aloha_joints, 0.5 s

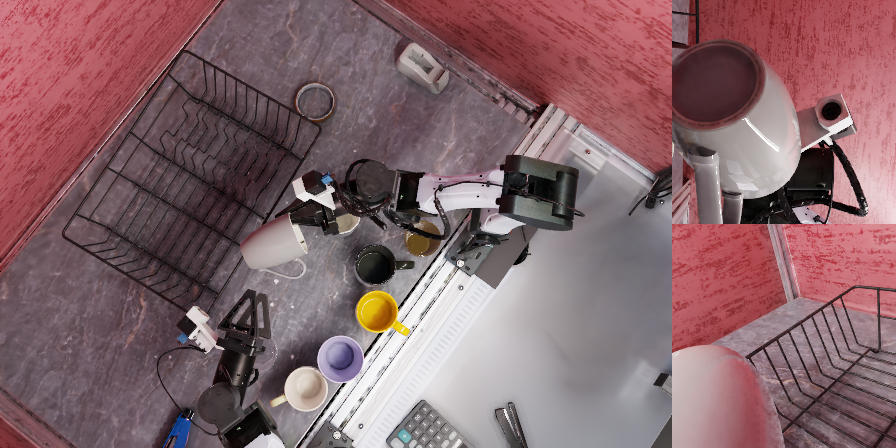R joints 27 80 29 48 -27 13, 321 -54 213, 58 81 -6, 78 -58 -24, 8. L joints -15 68 26 44 54 -96, 268 89 245, 35 -94 1, 7 3 100, 94. Camera 138 38 1352, 9 -12 -99, -80 -60 0
[-0.270, 1.189, 0.449, 0.764, 0.934, -1.671, 1.00, 0.476, 1.402, 0.512, 0.840, -0.467, 0.228, 0.08]

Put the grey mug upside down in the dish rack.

[-0.288, 1.201, 0.481, 0.781, 0.896, -1.675, 1.00, 0.463, 1.389, 0.512, 1.000, -0.515, 0.250, 0.00]
